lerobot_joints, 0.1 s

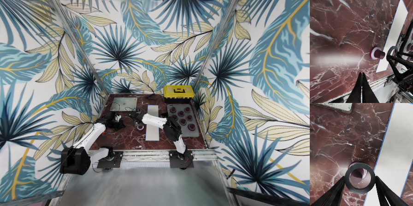R joints 59 117 94 -50 16 42, 273 65 88, 35 11 -93, 25 -97 -2, 65. L joints -5 65 42 -48 25 -27, 225 211 100, 23 -45 -86, 22 -84 50, 0. Camera -110 -56 888, 62 -2 -79, -2 -100 2
{"right_j1.pos": 58.9, "right_j2.pos": 116.8, "right_j3.pos": 94.3, "right_j4.pos": -50.3, "right_j5.pos": 15.6, "right_j6.pos": 41.7, "right_grip.pos": 70, "left_j1.pos": -5.0, "left_j2.pos": 65.4, "left_j3.pos": 42.2, "left_j4.pos": -47.6, "left_j5.pos": 25.3, "left_j6.pos": -26.9, "left_grip.pos": 0}

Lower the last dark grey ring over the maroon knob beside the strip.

{"right_j1.pos": 61.8, "right_j2.pos": 116.8, "right_j3.pos": 95.4, "right_j4.pos": -52.2, "right_j5.pos": 18.3, "right_j6.pos": 45.2, "right_grip.pos": 26, "left_j1.pos": -6.2, "left_j2.pos": 66.4, "left_j3.pos": 40.9, "left_j4.pos": -45.9, "left_j5.pos": 24.2, "left_j6.pos": -27.8, "left_grip.pos": 0}
